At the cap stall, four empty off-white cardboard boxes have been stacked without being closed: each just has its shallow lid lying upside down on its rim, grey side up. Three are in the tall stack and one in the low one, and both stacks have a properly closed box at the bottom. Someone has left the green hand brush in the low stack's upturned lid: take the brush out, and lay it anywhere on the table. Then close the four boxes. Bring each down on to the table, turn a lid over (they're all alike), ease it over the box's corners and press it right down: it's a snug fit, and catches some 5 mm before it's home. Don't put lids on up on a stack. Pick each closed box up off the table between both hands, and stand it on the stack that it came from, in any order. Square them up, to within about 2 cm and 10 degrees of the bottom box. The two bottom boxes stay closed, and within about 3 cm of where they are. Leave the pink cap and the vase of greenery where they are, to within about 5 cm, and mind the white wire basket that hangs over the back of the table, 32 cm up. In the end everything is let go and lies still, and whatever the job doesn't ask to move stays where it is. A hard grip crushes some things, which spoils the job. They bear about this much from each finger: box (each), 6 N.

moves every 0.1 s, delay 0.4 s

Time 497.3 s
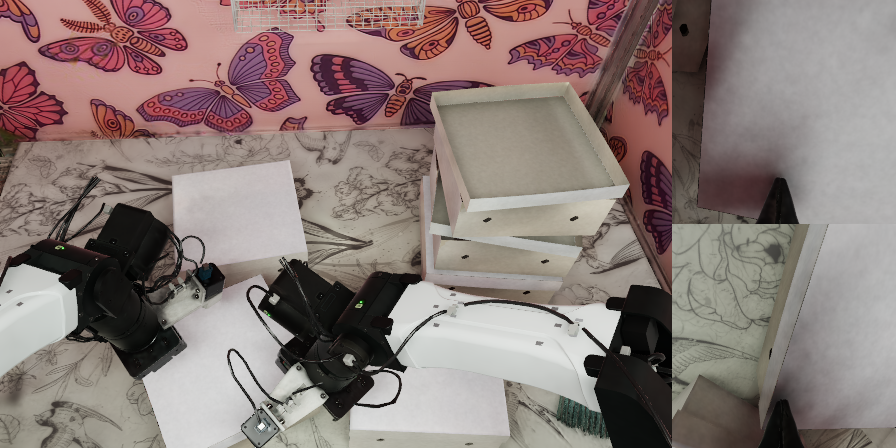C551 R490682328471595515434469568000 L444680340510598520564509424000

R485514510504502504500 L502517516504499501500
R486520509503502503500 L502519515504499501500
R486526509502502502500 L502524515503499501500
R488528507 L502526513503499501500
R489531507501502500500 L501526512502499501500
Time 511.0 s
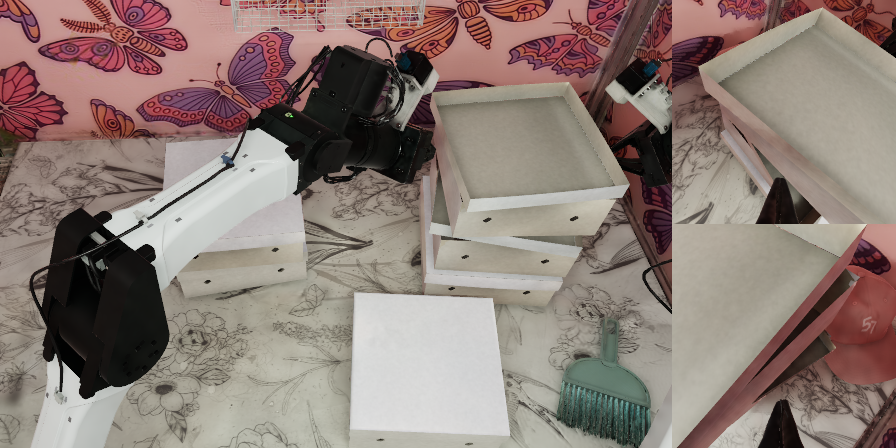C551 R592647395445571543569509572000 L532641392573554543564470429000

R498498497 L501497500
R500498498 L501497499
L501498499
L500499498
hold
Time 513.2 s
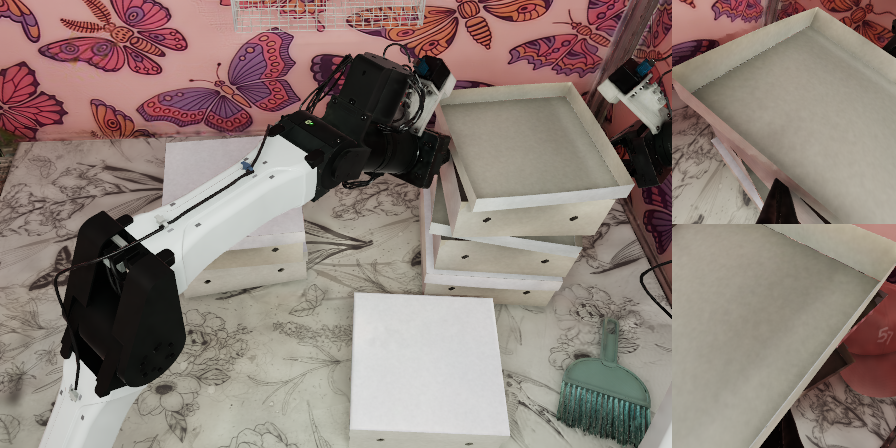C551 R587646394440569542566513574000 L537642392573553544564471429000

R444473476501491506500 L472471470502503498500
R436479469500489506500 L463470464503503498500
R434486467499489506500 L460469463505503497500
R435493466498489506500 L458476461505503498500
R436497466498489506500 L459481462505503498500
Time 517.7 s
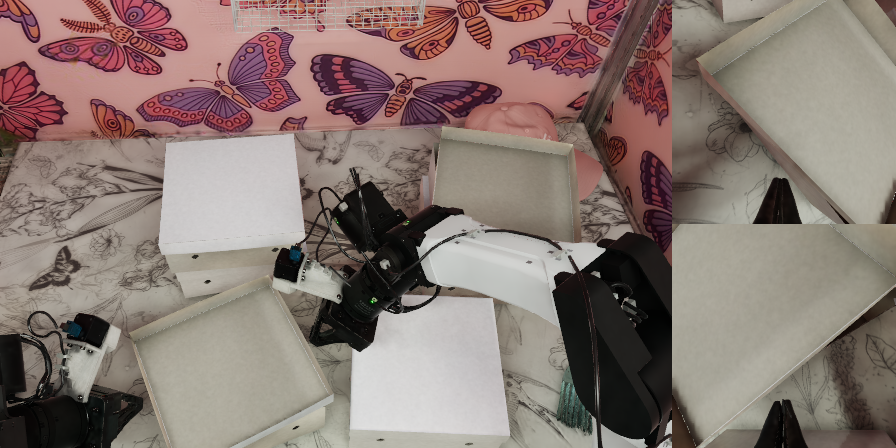C551 R493681344444582488527532591003 L438681322548573549588459474003

R505504499455565481507 L503495492452446465506
R504512499455565480505 L504498494453446466505
R503519500456566479507 L505502495453446468507
R502522499456566478505 L505503496453446469505
R499523501459564478508 L505507497453447471507
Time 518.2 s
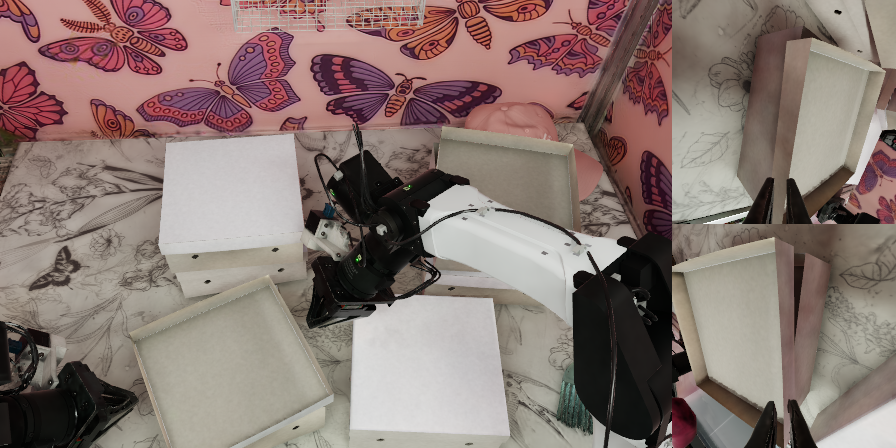C551 R492671345447583485579555526012 L438675320549575545555434551013

R498524502461562478506 L505508498454449473505
R498523502470549481505 L505508497462460479505
R499521502477537484500 L505508495469470484500
R501517501486523488500 L505505493480481489500
R502514501492514491500 L504503492487489493500
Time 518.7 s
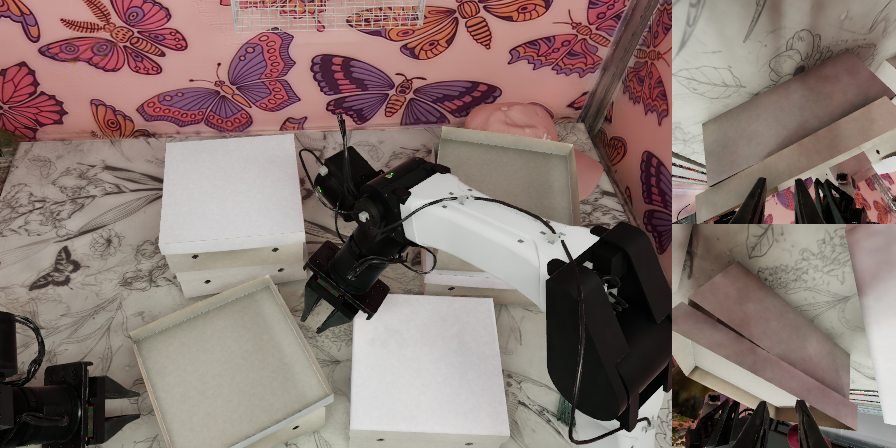C551 R491673346453586480575528440024 L439677320552577537484466593024

R503513499496508493500 L504502491491494495500
R503512499497505493500 L504503490492497496500
R503512499498503494500 L504503490493498496500
R503512499499502494500 L504503490493499497500
R503511500499501495500 L504503491494500497500
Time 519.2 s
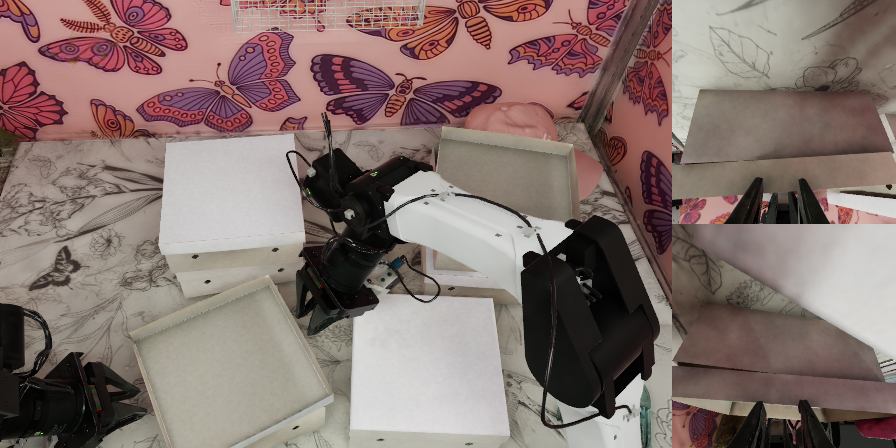C551 R490676347454586478550504413027 L439678321553578534453494588027

R503509500499501496500 L503503493495500498500
R502505500 L502502494497500498500
L501501496
hold
hold
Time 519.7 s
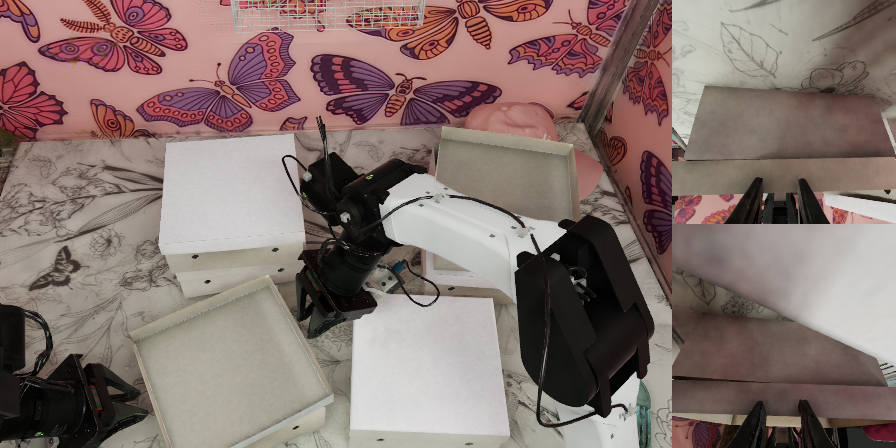C551 R490678347458588478548501412027 L440679320554578533451497587027

hold
hold
R497499501500500501500 L499499507
R495499502500502502500 L498499513501501502500
R493499500 L501499514
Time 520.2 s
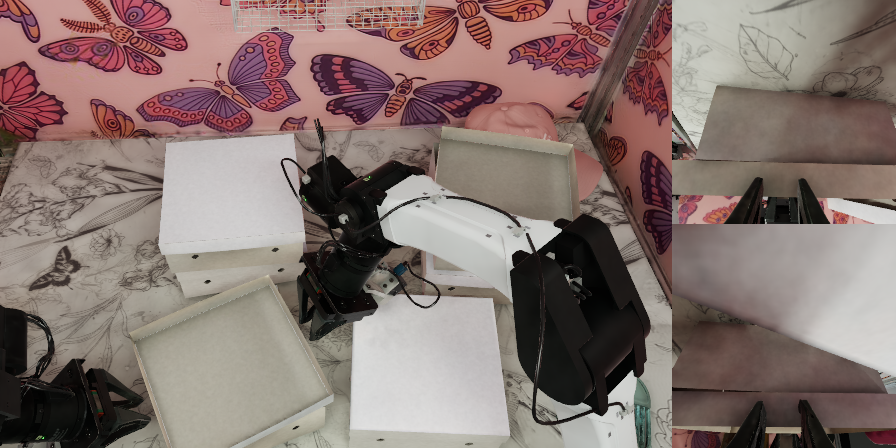C551 R491679347459589478547500412027 L441679319555578530451501587027

R491500498500502502500 L503497514502501502500
R490499496499501503500 L504493514504501501500
R489498496499500504500 L503491513504500500500
R487496494498499505500 L504489513505500499500
R485494492498498507500 L506488513506501498500
R486492492498498507500 L505487510505501497500
R487491492497498506500 L505486508504501497500
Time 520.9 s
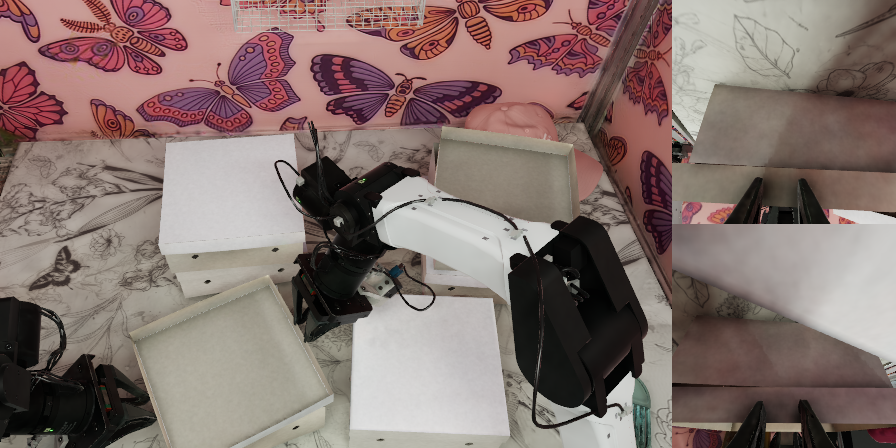C551 R489679346459588478546499411027 L443680320557578527454503589027

R486485492497499508500 L507480508505502496500
R486479492497499511500 L509474508505503494500
R491471489496502515500 L515467509507506491500
R496462486495504520500 L521462510509509488500
R508453479494508527500 L532457510512513484500
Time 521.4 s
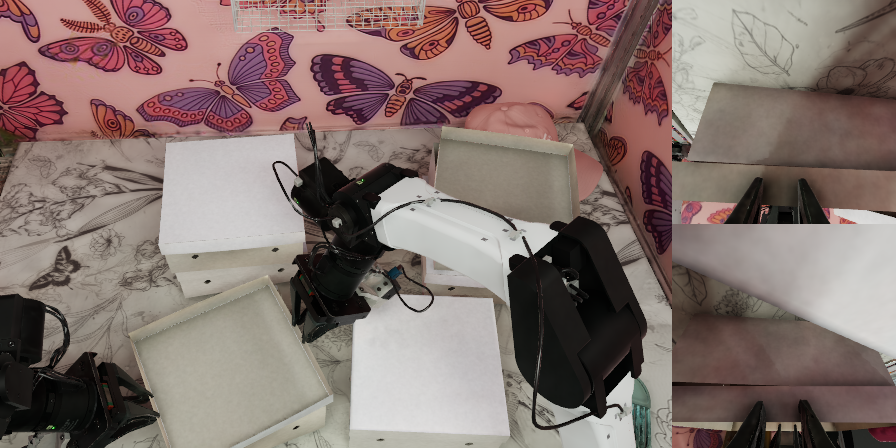C551 R488679345459588478545499411027 L443680320557578526454503589027

R514447475495511532500 L539455511513517480500
R519443471499511538500 L544452510517520478500
R520441473504511541500 L546449512521521476500
R521440470515507546500 L549445510532525475500
R523439469525504548500 L551441509541527473500
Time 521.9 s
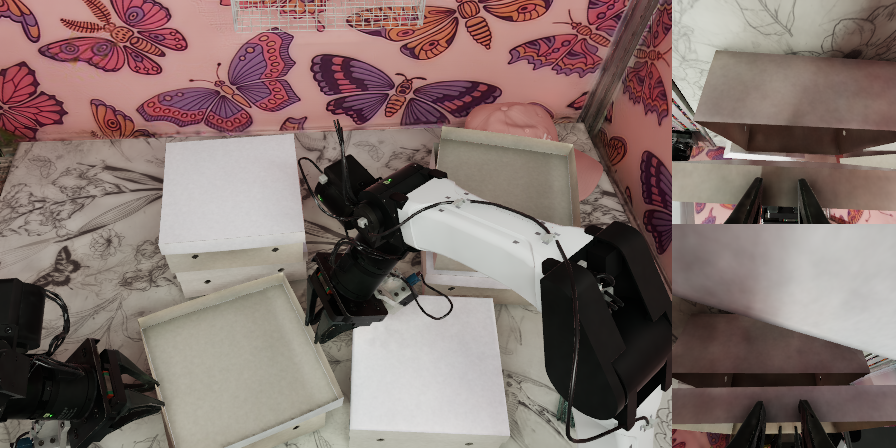C551 R494674342451584478538498407027 L447672321563574525461502592027

R522443467537498547500 L548443504550529471500
R521445467547493545500 L543448500556530470500
R514451471555486539500 L533454499559529472500
R510455475561482533500 L526456498562528474500
R503459482566479524500 L517459498566524478500
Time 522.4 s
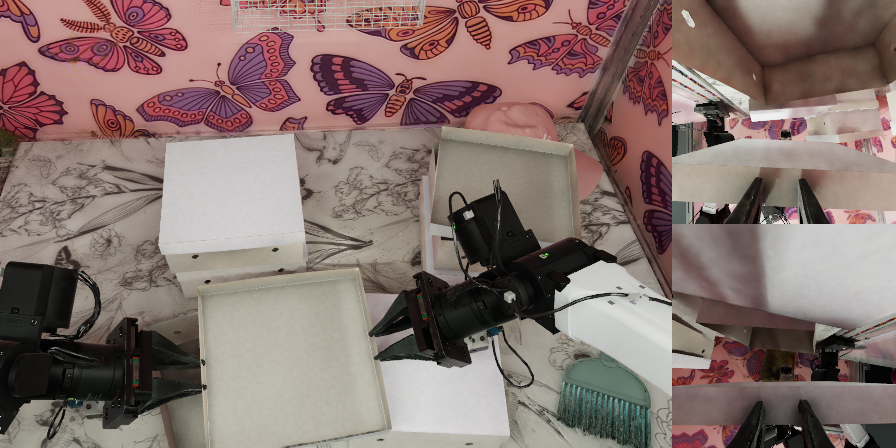C551 R513661331421561500513518403027 L463660322582553521487483598027

R500463484569478518500 L511461495568522481500
R497466485571477512500 L507465494570520484500
R496468484573477508500 L505469493571519487500
R495475483572478504500 L504476494570517490500
R495480481572479501500 L503480494570515492500
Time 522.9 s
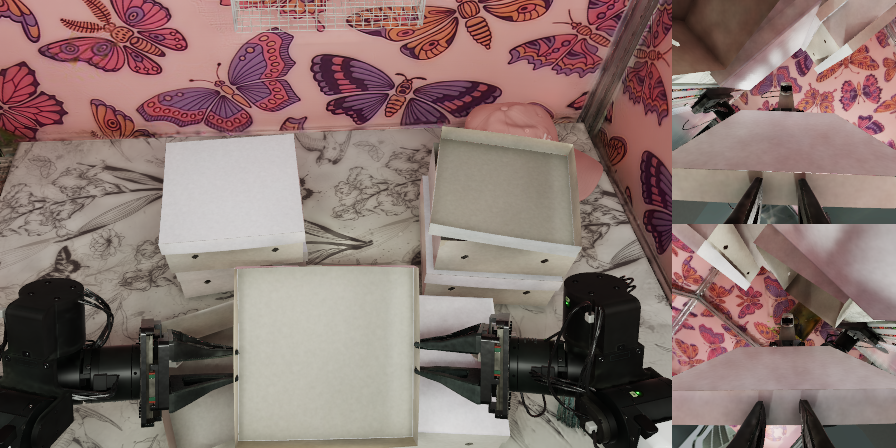C551 R522653325405522521499568427027 L472654323597519517500432573027

R495488480569480499500 L503487495568513494500
R495496479567481497500 L503493495566512495500
R496502479561483496500 L503497493561512497500
R496504481556485496500 L504499493556512498500
R496503483550487496500 L504498493551510498500
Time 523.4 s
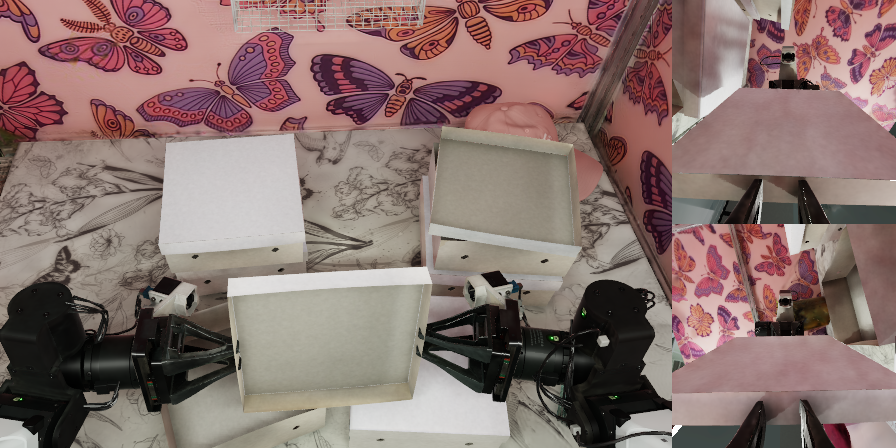C551 R522649327401503514501599485027 L473651324600503508502401515027

R497503488545489497500 L504498495546509498500
R497504491541492497500 L504501495542508499500
R498506492538493497500 L504501496539507499500
R498506493536494497500 L504502496537507500500
R498507493535495496500 L504502496536507500500
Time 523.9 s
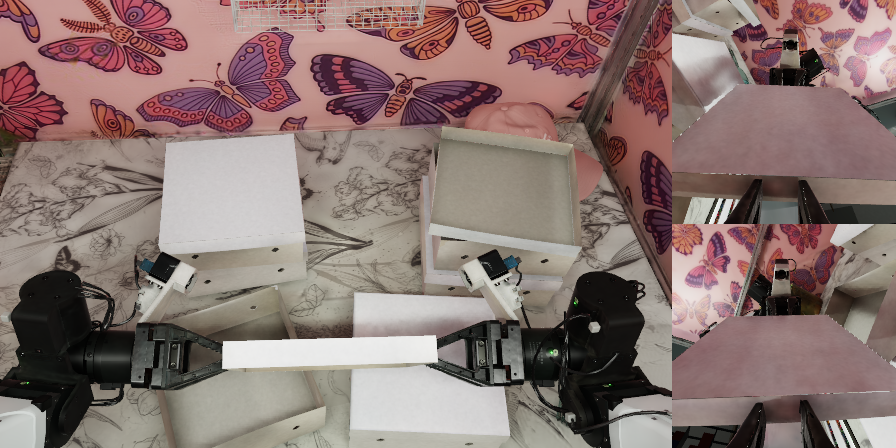C551 R522651324400503501503590543027 L472653323600503500503409458027

R497509492533494496500 L503502496535507501500
R497510493533494495500 L503503495535507502500
R496511496534494493500 L502505497536507504500
R496512498535494491500 L501506498537508505500
R493515502539494487500 L498508500540508509500
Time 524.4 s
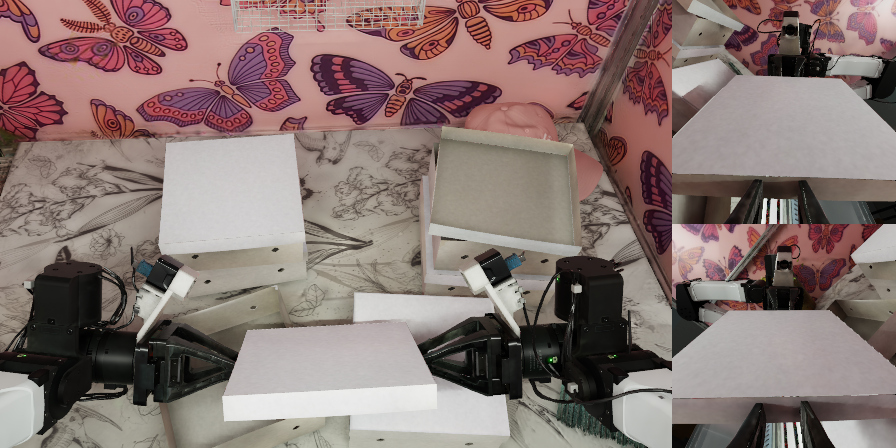C551 R522653323400507496502567575027 L472655323600508496502431427027

R490517506543493484500 L495509501544509512500
R484519509543493481500 L490510501543507515500
R479519511542493480500 L487511502541506517500
R474516512534493482500 L484508501533504517500
R471511513528492485500 L483504502527503516500
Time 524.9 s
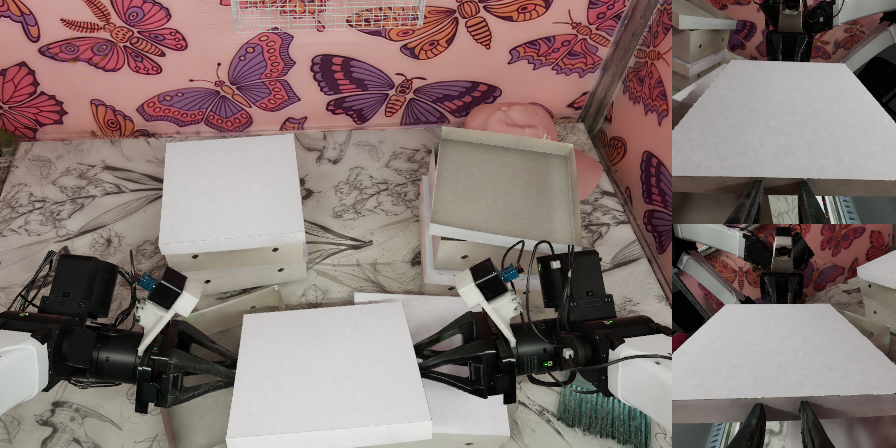C551 R521656324402518495502535594027 L471659323598521495504462408027

R470503515521492489500 L483501503517501513500
R469497515516492492500 L484499505511500511500
R473492514513493496500 L487496506507500509500
R477491512511494498500 L490495506506500507500
R483488508509495502500 L496493505505501503500
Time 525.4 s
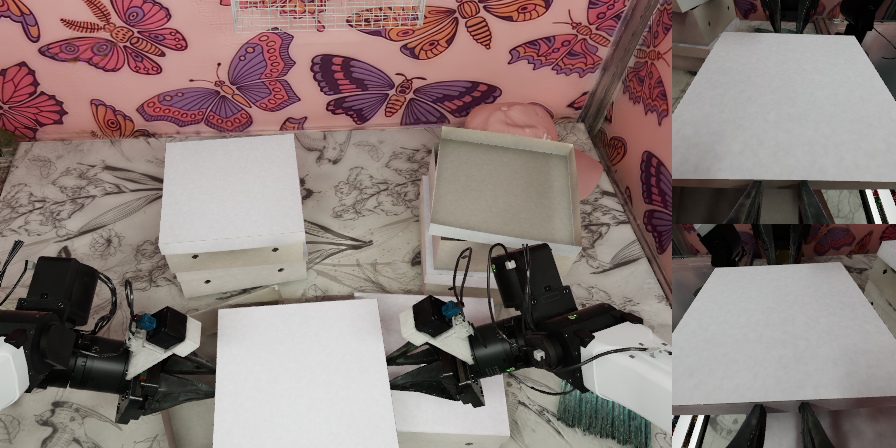C551 R514667325411545496496502600027 L463667323587549506508499400027

R486486506508496504500 L499492504504501500500
R489485505507496506500 L502490504504502498500
R490484504507496506500 L503489504504502497500
R491485504507496507500 L504489504504502497500
R491485503507496507500 L504489503504502496500
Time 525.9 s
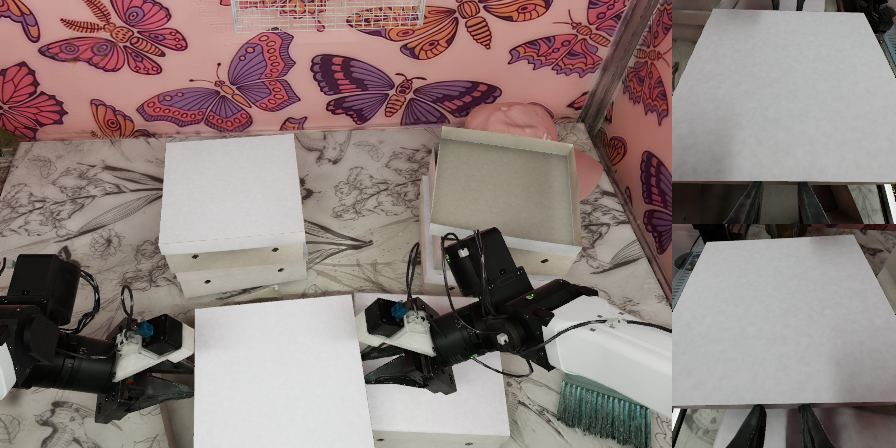C551 R508670328418557495492497600027 L457669324578561511511504401027

R491485503507496507500 L504489503504502496500
R491485503506496507500 L504490503504502497500
R492486503506497506500 L504491502503502497500
R492487502505497506500 L504493500502502497500
R493487501504497506500 L504494500501502496500
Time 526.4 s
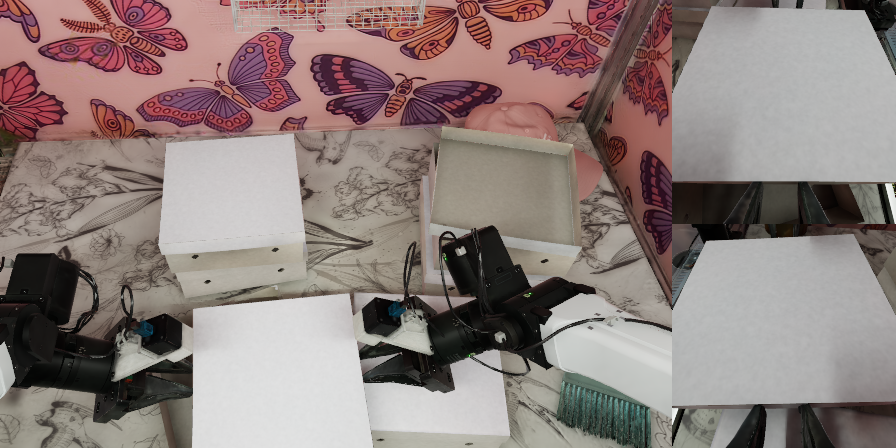C551 R507670329418558495491496600027 L457669324578562512511505401027

R493487501504497506500 L505495499501501496500
R493488501504497506500 L505495499501501496500
R493488501503497506500 L505496499500501496500
R493488501503497505500 L505496499500501496500
R493488500503497505500 L505496499500501496500
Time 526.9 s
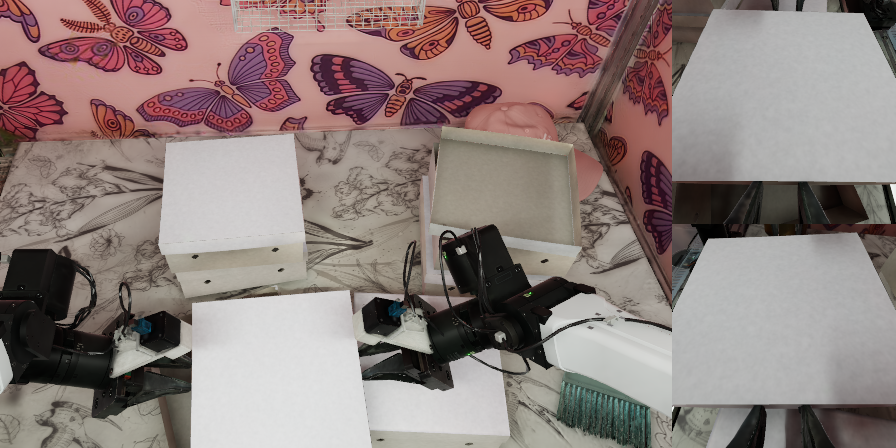C551 R507670329418557496491494599027 L456668325578562513511508401027

R493488500503498505500 L505497499500501496500
R493489500503498505500 L505496499500501496500
R493489500503497505500 L505497499500501496500
R493489500503497505500 L505497499500501496500
R493489500503498505500 L505496499500501496500
R493489500503498505500 L505497498499501496500
R493489500503497505500 L505497498499501496500
R493489500503497505500 L505497498500501496500
R489489500503496504500 L500498498498499500500
R484490500504494503500 L495499498496497504500
R476495504503489501500 L487501500495492510500
R470502508502485499500 L481503502495487514500
R468509513501483498500 L481505505496484514500
R470512513501481499500 L482506507497482513500
